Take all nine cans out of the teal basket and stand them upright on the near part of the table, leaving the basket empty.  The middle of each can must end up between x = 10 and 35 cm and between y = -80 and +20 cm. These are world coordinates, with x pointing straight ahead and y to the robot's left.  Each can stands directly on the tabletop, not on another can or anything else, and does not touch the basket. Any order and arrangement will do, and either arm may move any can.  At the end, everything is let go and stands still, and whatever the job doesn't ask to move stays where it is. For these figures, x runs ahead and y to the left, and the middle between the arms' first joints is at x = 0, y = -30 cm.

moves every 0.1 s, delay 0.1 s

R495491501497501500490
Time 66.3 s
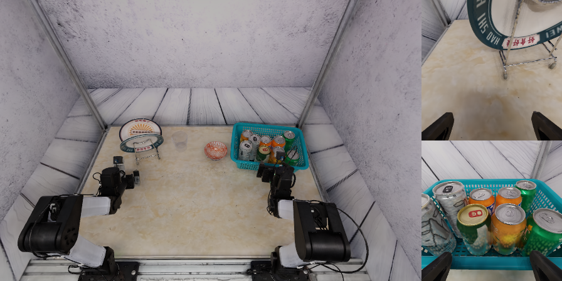C548 R569688386513529595599502486088 L403705386489549586599506509089

R489483501493501501490
R482474506488503501494
R478468511486505502500
R477479511479507502500
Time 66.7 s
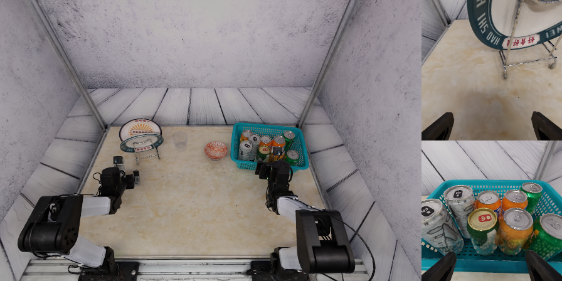C548 R564682388512534593599501487079 L403705386489549586599506509089

R479494506473508502500
R482502503470509502500
R483507502468509502500
R482507500468509503500
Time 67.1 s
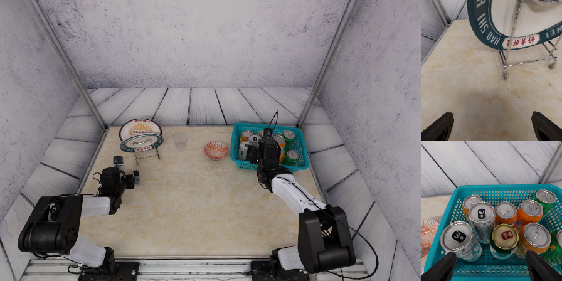C548 R554673395513551585599502484078 L403705386489549586599506509089

R481504499470509503500
R489506494477508501500
R491506492480507500500
R494505491482506500500
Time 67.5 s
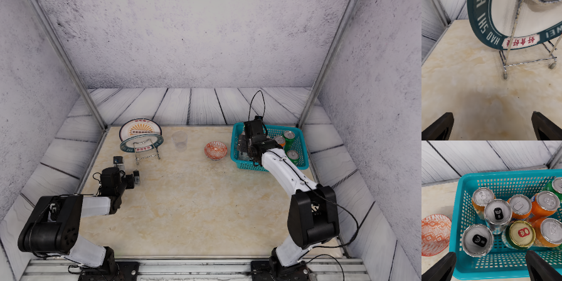C548 R547671400513568572598502480078 L403705386489549586599506509089

R491499497485505500500
R492496498489504500500
R493498496490504500500
R495499496492503500500
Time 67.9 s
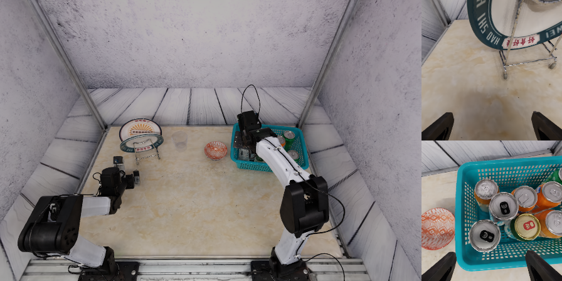C548 R543671400515578561597500476078 L403705386489549586599506509089

R495499498493503500500
R495498499494502500500
R494497500495502500500
R494496500496502500500
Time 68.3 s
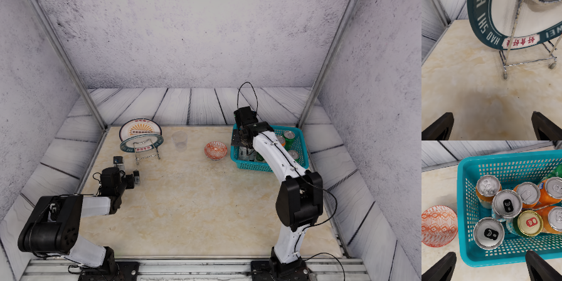C548 R541670401515581556597500475078 L403705386489549586599506509089

R496497498497502500500
R498499498497501499500
R500500497
hold
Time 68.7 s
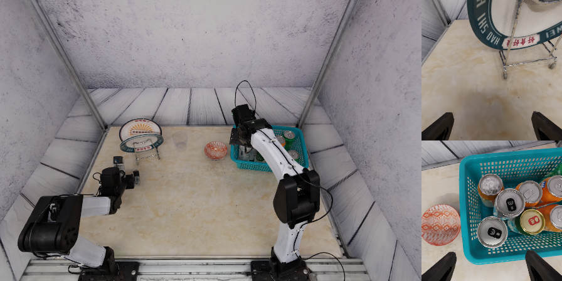C548 R540670401515583554597499474078 L403705386489549586599506509089

hold
R500498500
R500498500
hold
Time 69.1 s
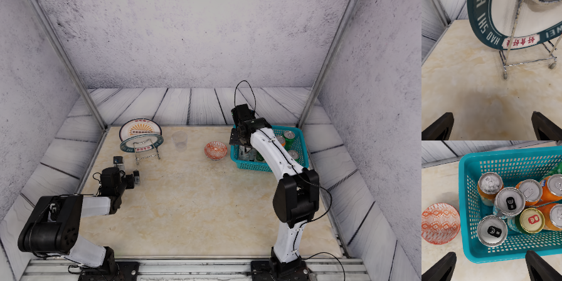C548 R540670401515583553597499474078 L403705386489549586599506509089

hold
hold
hold
hold
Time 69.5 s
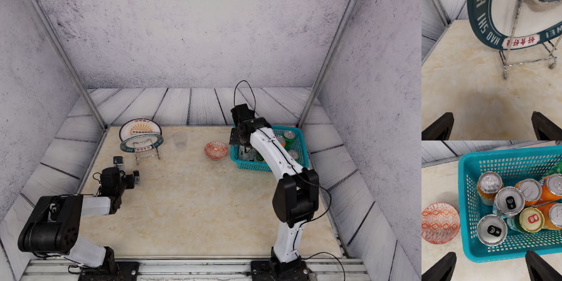C548 R540670401516584553597498474078 L403705386489549586599506509089

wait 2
R503510504
R505521507
R506533510
R505540511
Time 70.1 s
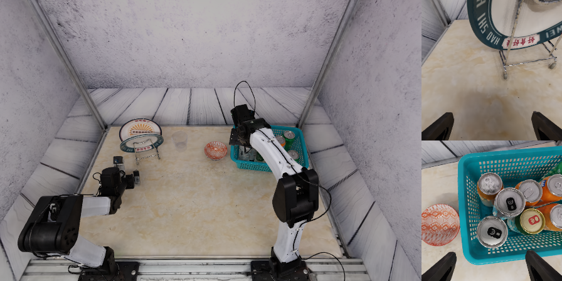C548 R540672401516583553596498474078 L403705386489549586599506509089

R505532511
R503525512
R502519512503499502500
R502519511502499501500
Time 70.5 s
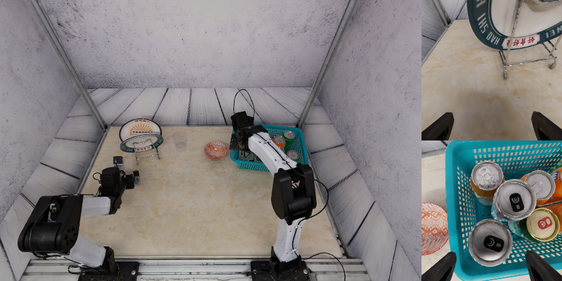C548 R541681403517584552596497473078 L403705386489549586599506509089

R503520509
R502516506
R503514504
R503513504
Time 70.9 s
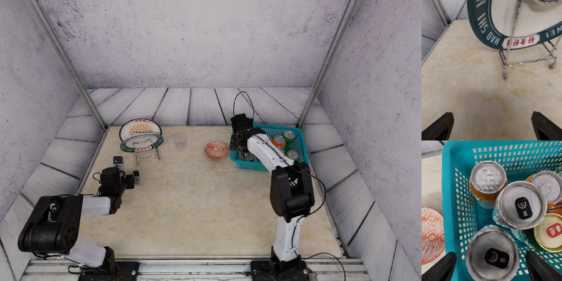C548 R541685406517583553596498472078 L403705386489549586599506509089

R503515504
R503517503
R503517503
R503514502
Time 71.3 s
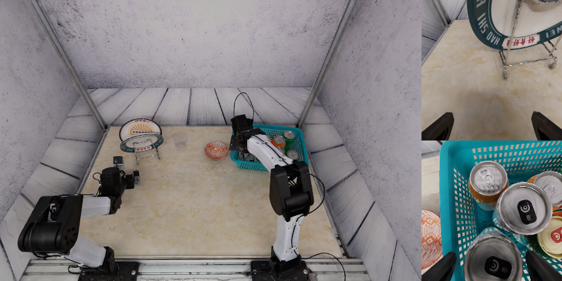C548 R542687407518583553596498472078 L403705386489549586599506509089

R502511501
R502509500
R501508499
R502508499
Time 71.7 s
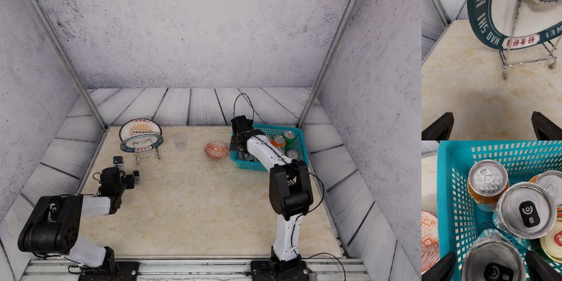C548 R542688408518583553596498472078 L403705386489549586599506509089

R502508499
R501507499
R500504500
hold
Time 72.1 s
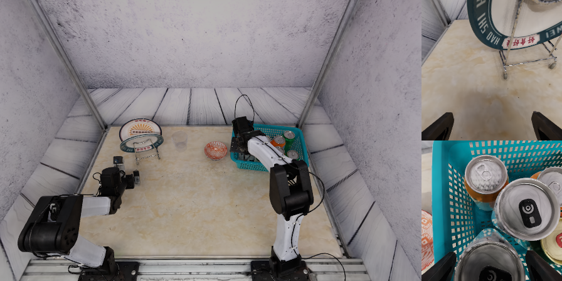C548 R543690407517583553596498473078 L403705386489549586599506509089

hold
hold
hold
hold
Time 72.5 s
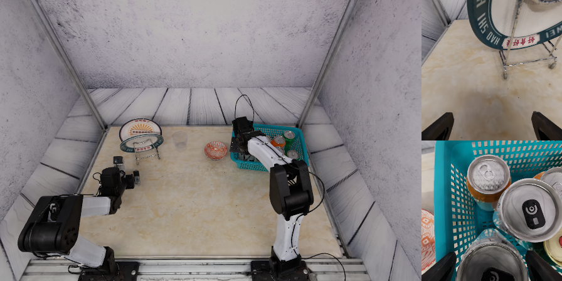C548 R542690407516583553596498474078 L403705386489549586599506509089

R501500499500500500460
R501500499500500500460
R500500500500500500460
R500500499500500500460
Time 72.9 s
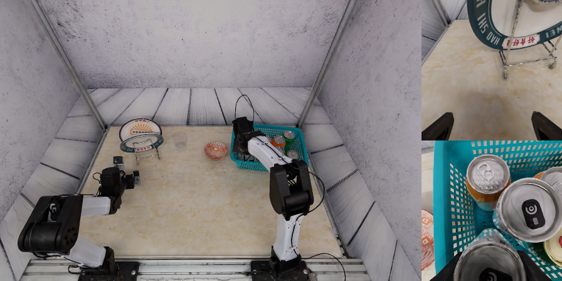C548 R542690407516583553596498474057 L403705386489549586599506509089

R500500499500500500460
R500500499500500500460
R500488502503500501490
R500476505506500501490
R500457506508501501490
R500438507509501501490
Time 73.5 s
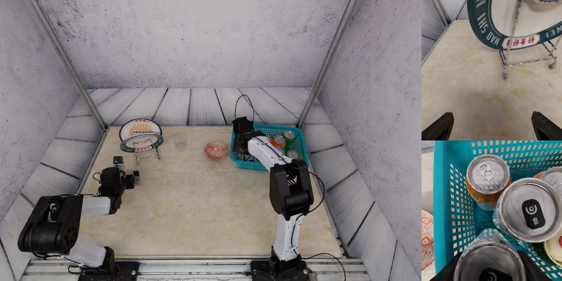C548 R542690407516583553596498474057 L403705386489549586599506509089

R500418507509499501490
R499423510511499502490
R499420508511497502490
R499424498508492501490
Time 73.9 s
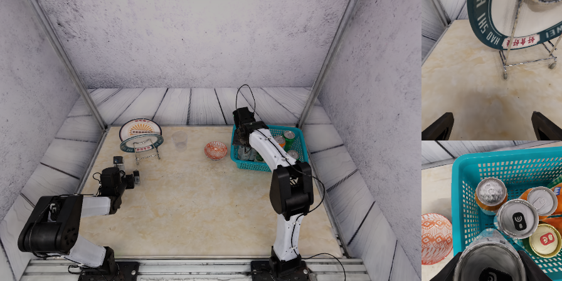C548 R542678409515582555597499475057 L403705386489549586599506509089

R498415493507488500490
R498429496508490500490
R494438488508489500490
R490448479506487500490
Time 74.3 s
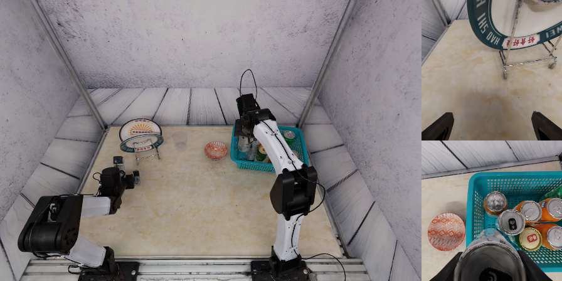C548 R541662409510582557599500484057 L403705386489549586599506509089

R484450469506484501490
R479444465509483502490
R475447463512482503490
R471459461511481503490
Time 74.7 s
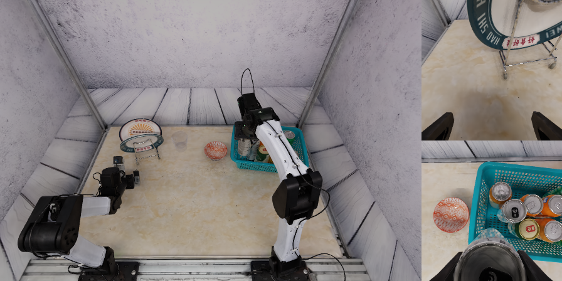C548 R538658400503584554600498497057 L403705386489549586599506509089

R471472463510480503490
R472478468510480503490
R472479472512481504490
R471478475513481505490
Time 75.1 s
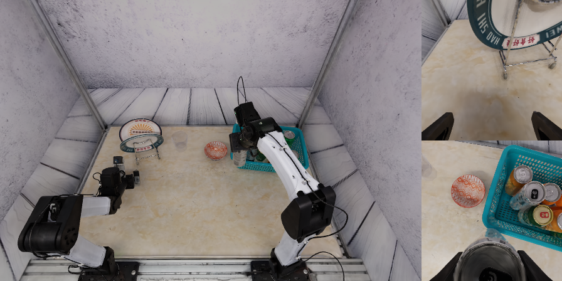C548 R530660386493586551599498516057 L403705386489549586599506509089

R471480477514481506490
R472484480514481506490
R475492485514482506490
R476497489514483506490
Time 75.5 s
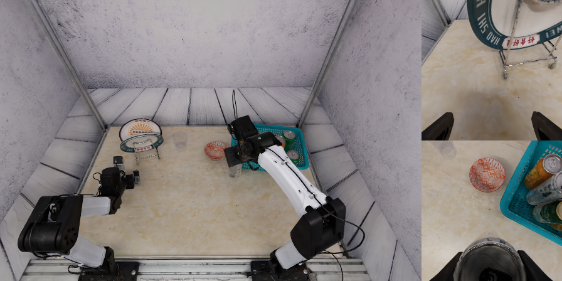C548 R524665375484586548594499534057 L403705386489549586599506509089

R478501496514484507490
R479502501514485507490
R482502507515486508490
R483503511515487508490
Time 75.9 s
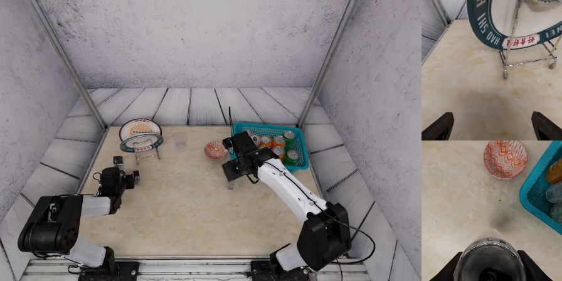C548 R521676369478587544589499545057 L403705386489549586599506509089

R485501513514491508490
R486496515514494508490
R487490517513496508490
R489488517512498507490
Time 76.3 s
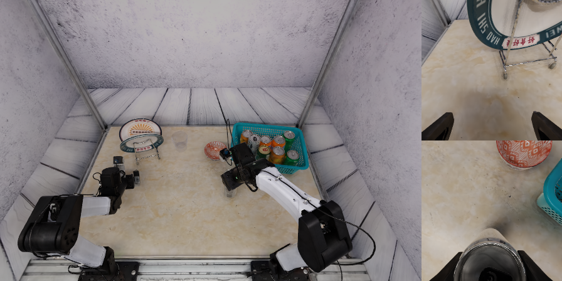C548 R520689366474587542584500554057 L403705386489549586599506509089

R490487516510498506490
R491488514509499505490
R491489512507499505490
R492490511506499504490
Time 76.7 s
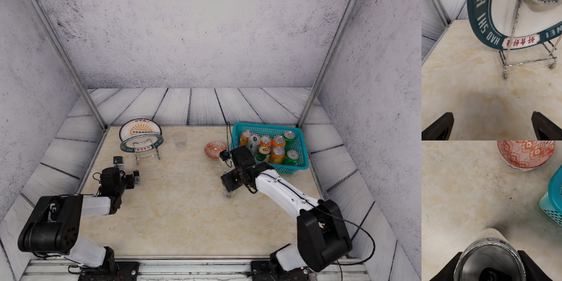C548 R519691367472586544584499555057 L403705386489549586599506509089

R493493509505499503490
R494496507504499503490
R495499506503499502490
R495501504
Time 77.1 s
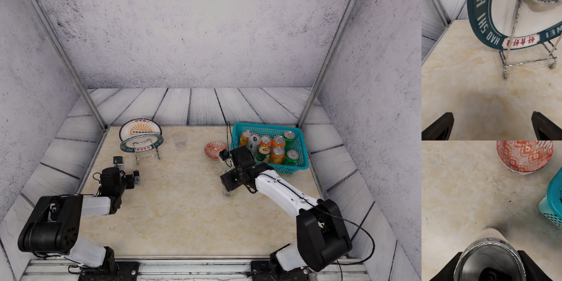C548 R519691368472584545584499555057 L403705386489549586599506509089

R496500503
R496500502
R497500501
R497501501
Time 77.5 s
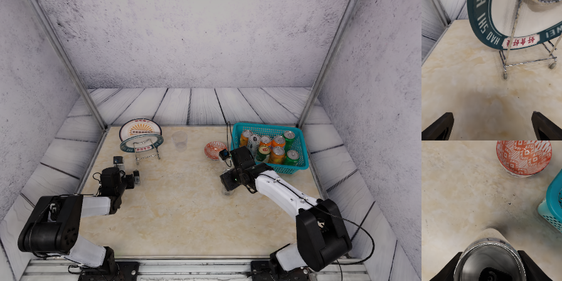C548 R518691369471584547584498555057 L403705386489549586599506509089

R497500501
R497500501
R497501501
R497500500
R498500500
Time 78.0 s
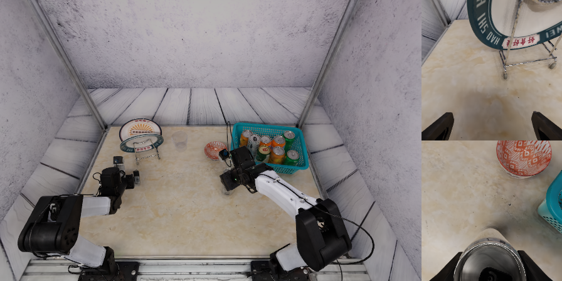C548 R518691370471583547584499555057 L403705386489549586599506509089

hold
hold
R499500500499500500514
R499500500499500500514
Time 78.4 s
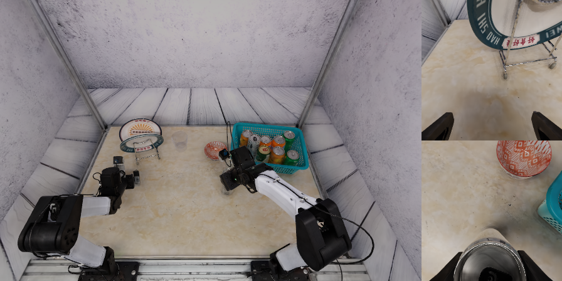C548 R518691370470583547584499555057 L403705386489549586599506509089

R500500500499500500513
R500495500
R503482497
R505472493
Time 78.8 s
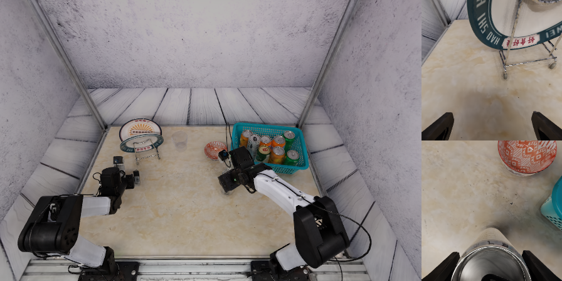C548 R518693369471584545583499555070 L403705386489549586599506509089

R508456489502499502500
R510444486504497502500
R517449494504495502500
R524459501502494501500
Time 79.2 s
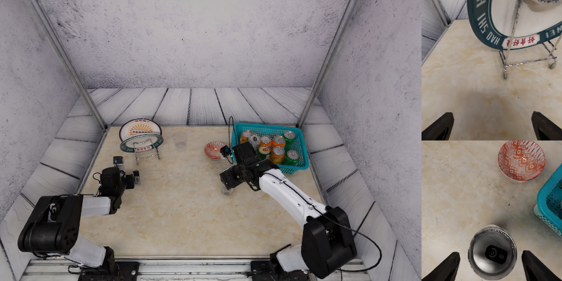C548 R519681367468582547582499557070 L403705386489549586599506509089

R528477512501493501500
R526488518501491501500
R522496523501488502500
R520498526502487503500
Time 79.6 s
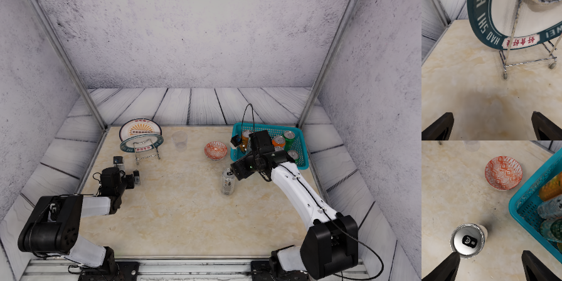C548 R529673373465580549581499559070 L403705386489549586599506509089

R518496528504486504500
R517495528505485505500
R516494529506485505500
R516495529506485505500
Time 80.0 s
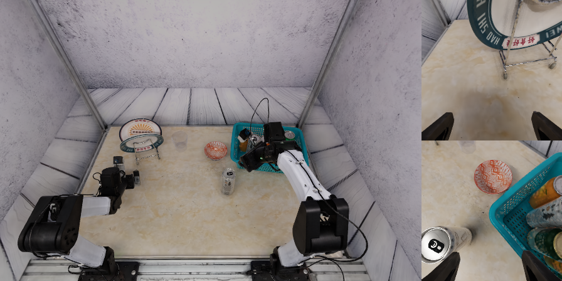C548 R537674383458578547575500566070 L403705386489549586599506509089

R517495528505485505500
R517495528505485506500
R517496527504485506500
R517498525503486506500
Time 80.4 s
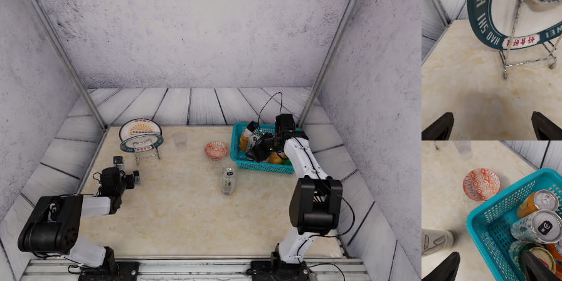C548 R545674395450574546567499574070 L403705386489549586599506509089

R516498525502487506500
R515499522502488506500
R509499512501490505500
R506501508499492505500
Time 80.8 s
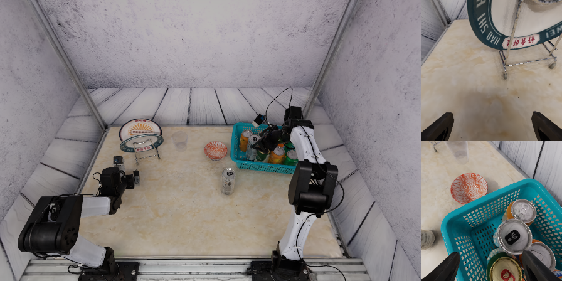C548 R553675406444570544559497581070 L403705386489549586599506509089

R504501506498493505500
R505500510499494505500
R506503507498495505500
R503503501497497504500
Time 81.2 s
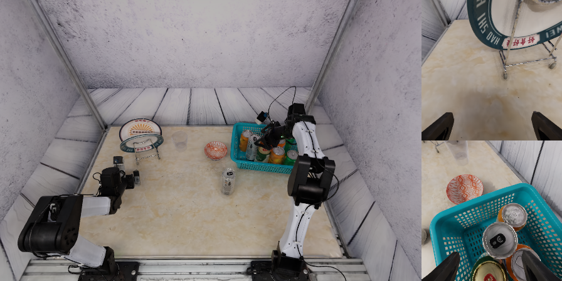C548 R555675411440568542554497584070 L403705386489549586599506509089

R501503499497497504500
R499502499497498504500
R500503502498498504500
R501505503497498504500
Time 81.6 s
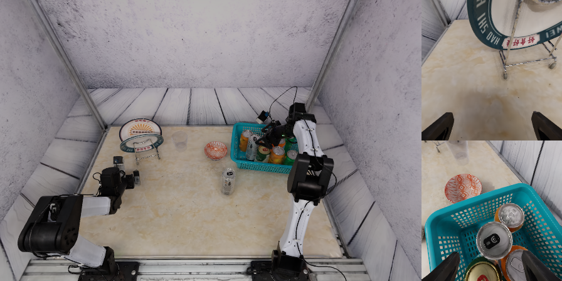C548 R556676412438567541552497585070 L403705386489549586599506509089

R502506503497498504500
R502505503497498503500
R501504499497499503500
R500501497497499503500
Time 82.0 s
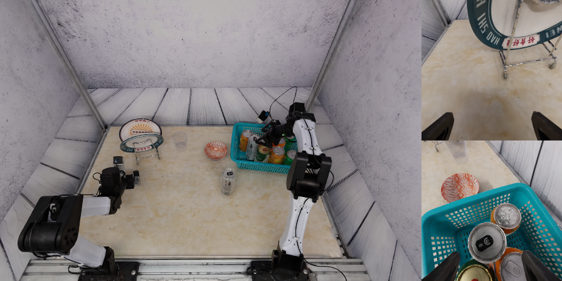C548 R557677415437567540551497586070 L403705386489549586599506509089

R499500495497500503500
R499500495497500503500
R499500496497500503500
R499500496497500503500
R500501496497500503500
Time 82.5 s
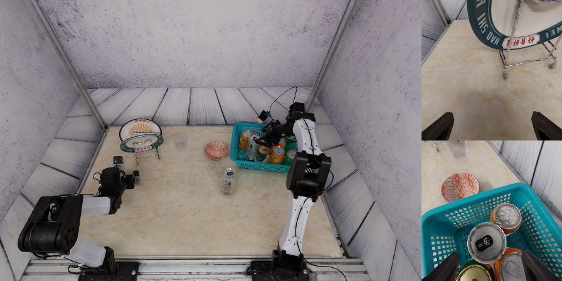C548 R557678415437567539551498586070 L403705386489549586599506509089

R500501497498500502500
hold
hold
hold
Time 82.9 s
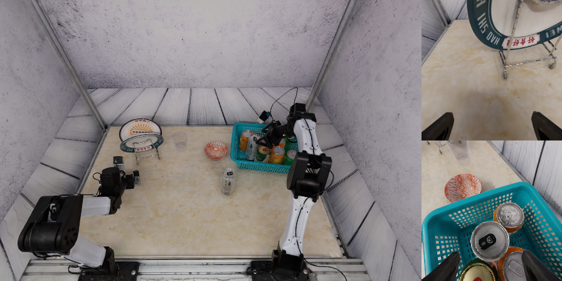C548 R557677414435566538551501586070 L403705386489549586599506509089

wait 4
R494507502
R489514503
R489515503
R488515504
R489511506
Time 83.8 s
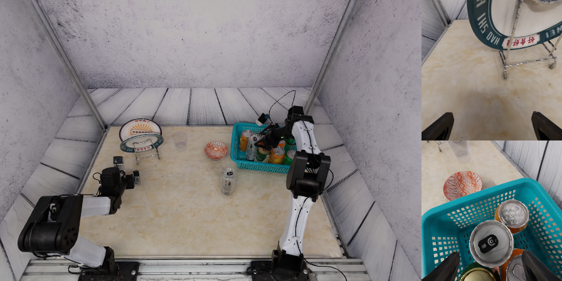C548 R556682414435566537551502586070 L403705386489549586599506509089

R491511506
R493511505
R496507504
R496509503
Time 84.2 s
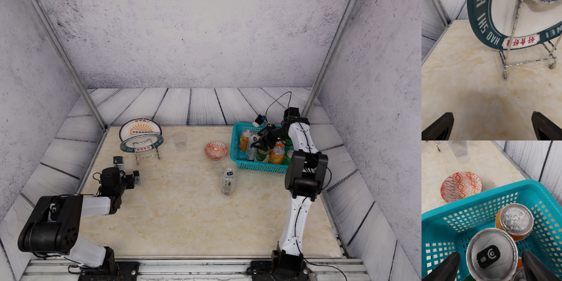C548 R553684416434566537550501586070 L403705386489549586599506509089

R495510503
R494512502
R494512503
R495512502
